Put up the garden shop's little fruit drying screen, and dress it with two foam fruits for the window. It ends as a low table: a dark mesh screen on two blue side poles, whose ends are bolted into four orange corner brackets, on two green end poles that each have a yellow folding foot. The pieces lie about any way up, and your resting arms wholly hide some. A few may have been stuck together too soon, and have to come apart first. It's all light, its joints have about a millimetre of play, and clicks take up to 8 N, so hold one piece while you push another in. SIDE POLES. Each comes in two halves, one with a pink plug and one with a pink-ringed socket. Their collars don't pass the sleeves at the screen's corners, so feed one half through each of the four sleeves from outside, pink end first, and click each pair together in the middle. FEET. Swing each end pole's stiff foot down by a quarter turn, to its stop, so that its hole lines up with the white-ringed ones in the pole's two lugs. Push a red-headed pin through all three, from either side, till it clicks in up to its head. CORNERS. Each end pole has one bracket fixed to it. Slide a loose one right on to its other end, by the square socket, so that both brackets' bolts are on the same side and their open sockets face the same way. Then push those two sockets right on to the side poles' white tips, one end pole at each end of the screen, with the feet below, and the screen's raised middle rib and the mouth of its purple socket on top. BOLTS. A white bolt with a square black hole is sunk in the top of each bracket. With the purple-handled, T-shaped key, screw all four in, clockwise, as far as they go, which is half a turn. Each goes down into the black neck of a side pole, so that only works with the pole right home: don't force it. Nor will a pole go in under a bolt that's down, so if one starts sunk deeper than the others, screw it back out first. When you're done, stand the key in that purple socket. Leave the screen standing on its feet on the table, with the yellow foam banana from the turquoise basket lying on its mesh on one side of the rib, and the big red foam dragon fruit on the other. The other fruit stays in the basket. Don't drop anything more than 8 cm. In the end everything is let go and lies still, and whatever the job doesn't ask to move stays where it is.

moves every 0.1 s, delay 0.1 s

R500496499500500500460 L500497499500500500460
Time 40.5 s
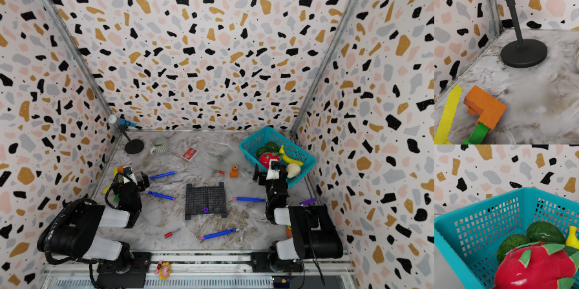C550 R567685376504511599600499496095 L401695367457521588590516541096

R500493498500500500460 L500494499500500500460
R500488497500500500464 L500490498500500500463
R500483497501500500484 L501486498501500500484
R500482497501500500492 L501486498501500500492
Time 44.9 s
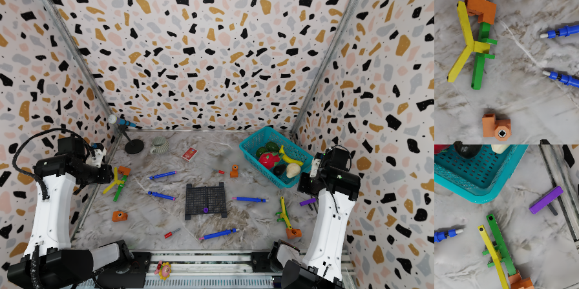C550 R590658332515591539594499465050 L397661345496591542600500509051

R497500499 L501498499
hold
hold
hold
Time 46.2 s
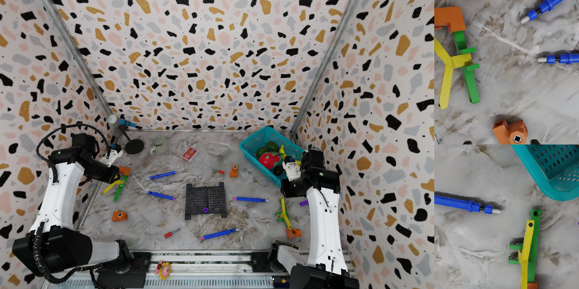C550 R570673336491594532597501524039 L402673351506596529592506461039

R438542500503442501500 L525543514494555506500
R439542491504442503500 L527543511495555505500
R439542484505442504500 L528544508495556503500
R441543474505442505500 L529545503496556501500
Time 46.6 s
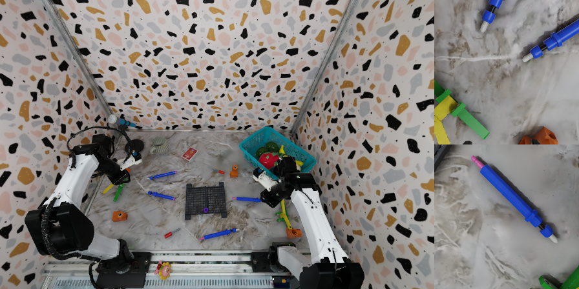C550 R549689331471594518560503580039 L409687356514598515554505416039

R443542467505442507500 L529546500496556500500
R449540461505444508500 L529545496496554498500
R454538456505445509500 L529543494496553497500
R463532458505452509500 L525537491497546496500
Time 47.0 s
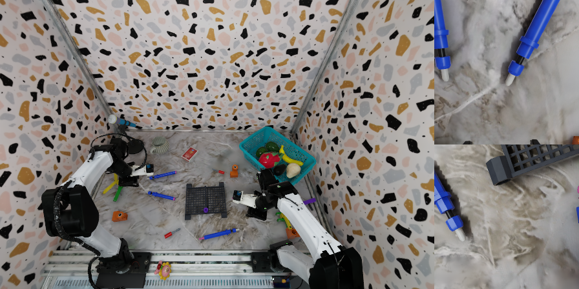C550 R534701318460592500507503600039 L416700357519598502505501400039

R471527461504460509500 L523532489497540496500
R483516475503474508500 L516520488497526496500
R490509484501486505500 L512512489497516497500
R495504491500493504500 L508508489497508497500
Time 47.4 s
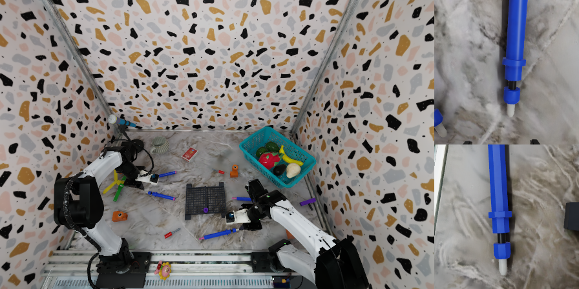C550 R529706312456590493481499598039 L419705358521598499481503402039

R497504491498496502500 L508507488496505498500
R499504489497497501500 L508507487495503498500
R500505489496498501500 L507507486494502498500
R500504490496499501500 L506505488495501498500
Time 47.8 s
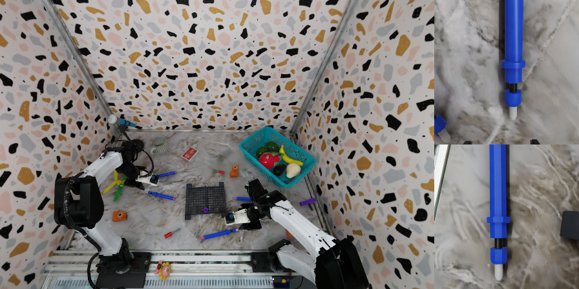C550 R529706312455589492479498598039 L420705357522598498477503403039

R500503492 L504503491496501499500
R500501495 L503502494497500499500
R500500497 L501501496
L500501497
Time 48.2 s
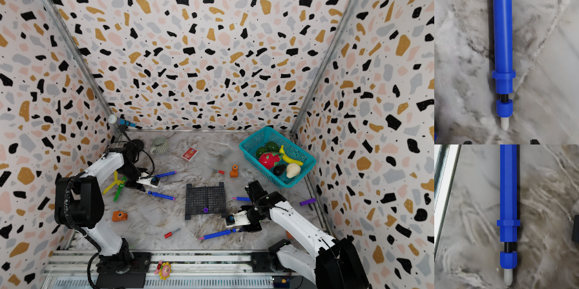C550 R528707310454588490478500598039 L421706355523597495476500403039

L499501498
hold
hold
hold
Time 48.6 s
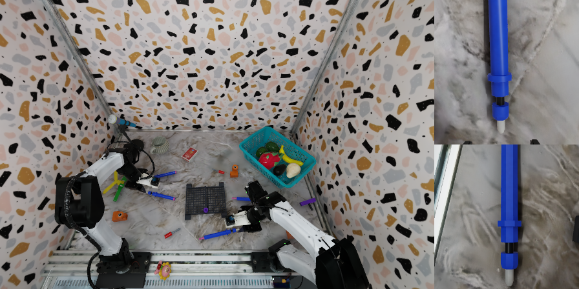C550 R528707310454588490478500598039 L421707354523597494476499403039

hold
R497509500 L501510501
R493519500 L503520501
R490526500 L504527503
R489526505 L505527507
R490519509503502501500 L505519510504500500500
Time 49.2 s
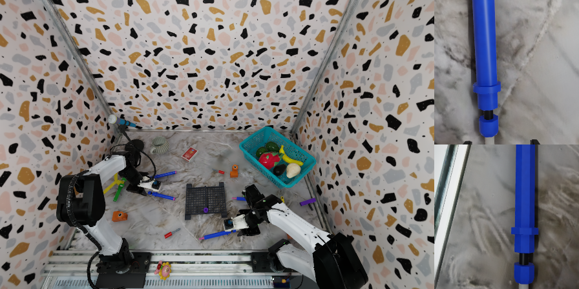C550 R527713307456589485476504597039 L422714352523597490476496403039

R490515511504502501500 L505515511505499500500
R491513510504502501500 L505512510504499500500
R492512508504502500500 L505512508504499500500
R494511507503502500500 L504511507503499500500
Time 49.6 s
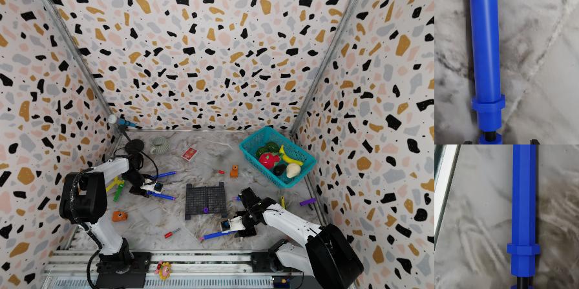C550 R524718307455588486476503597039 L423719353523597492476497403039

R496509508503502500500 L503508506503499500500
R496509508503502499500 L504507507503499500500
R496509507503502499500 L504508506
R496510506503501499500 L505509506
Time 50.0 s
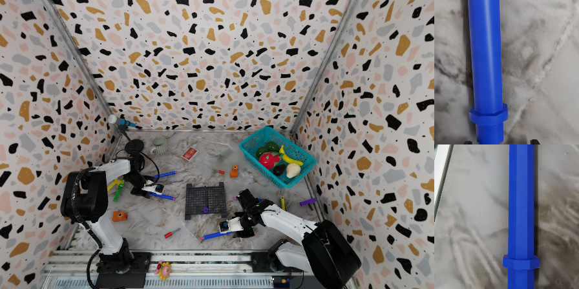C550 R522720307454588487476502597039 L423721353523597492476498403039

R498509507503502499500 L504506506
R500506507503502499500 L503503506
R500504507503502499500 L502502506
R501503507503502498500 L502502506
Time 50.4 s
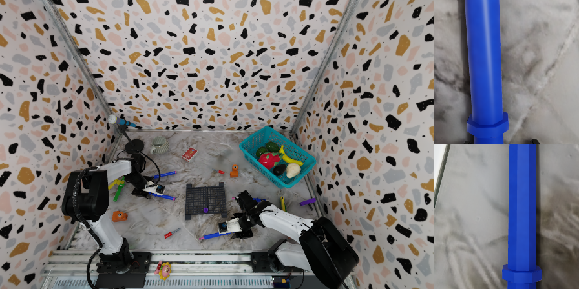C550 R522721308453588487477502597039 L424722353523597492476498403039

R501503506503501498500 L502502506
R502503505502501498500 L502502506
R502503505 L502502506
R502503503 L502502506
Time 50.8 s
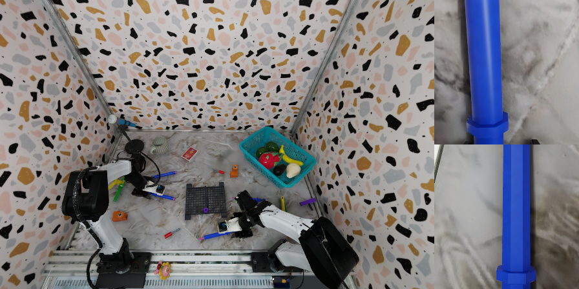C550 R522722308454588489477501597039 L424722353523597492476498403039

R501502503 L502502506
L502502506
L503502506
L502502506
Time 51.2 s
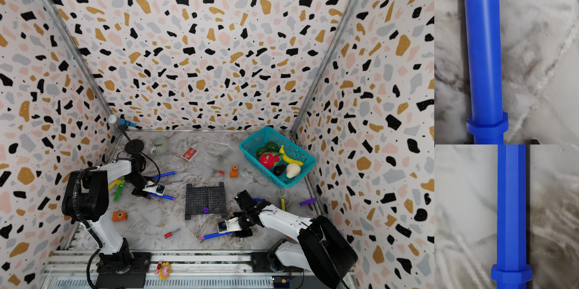C550 R522722309455589489478500597039 L424722353523597492476498403039

L502502506
R500500500500500500468 L502502506502499500468
R500500500500500500468 L502502506502499500468
R500500500500500500485 L502501504502499501485
R500499499500500500492 L502501503501500501493
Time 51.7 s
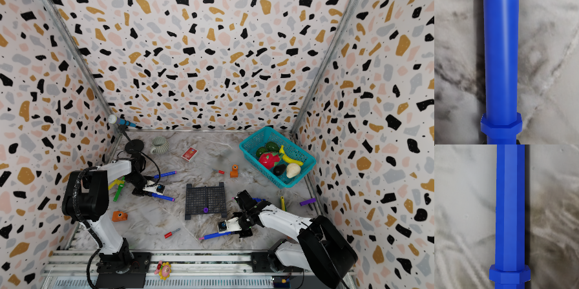C550 R522722309455589489478500597016 L424722354523597493477499403015

R500500499500500500492 L501501503501500501493
R500500500500500500492 L501501503501500501493
R501500500 L501501503
L501501503
L501501503
L501501503
L501501503
L501501503
L501501503
L501501503
R500494500 L500495502
R500489501 L499488501500500500490
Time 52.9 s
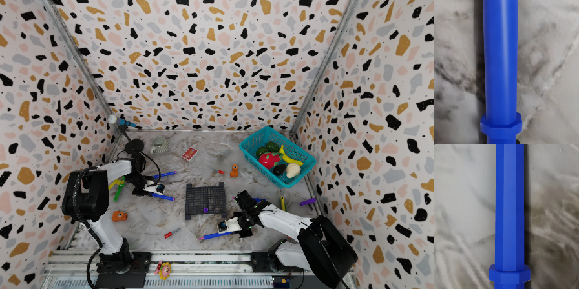C550 R522722309455589489478501597016 L424722354523597493477499403015

R500482501 L499483501
R498476503 L500477500
R499470507 L500472501502499500490
R501467507501500500490 L501468500503498500490
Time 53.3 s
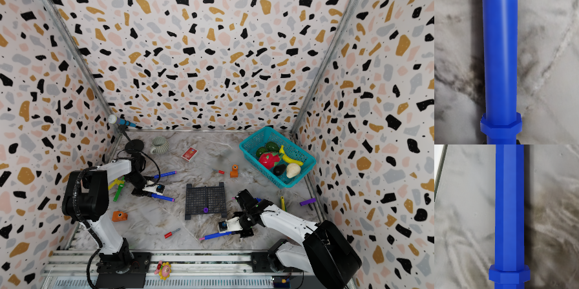C550 R522716309455589490478500598016 L424720352523597490477496403015

R510465513500501499490 L502467494504497501490
R517465517500502498490 L504468490504496501490
R519470516 L504474488503495501490
R524481516499500497490 L504481477501493501490
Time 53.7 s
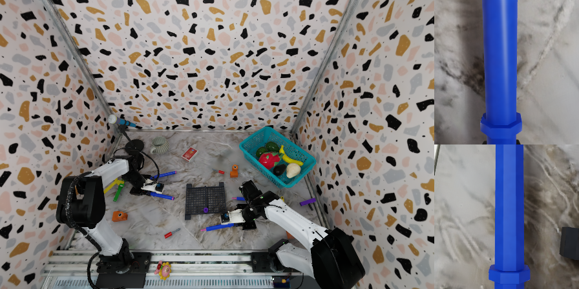C550 R527706316455589494483499599016 L425712350523597495481499402015

R530490517499500497490 L504485468499491501490
R527495516 L504487470500492501490
R529499517500499499490 L504488470501491500490
R530501517500498499490 L503493469502490500490
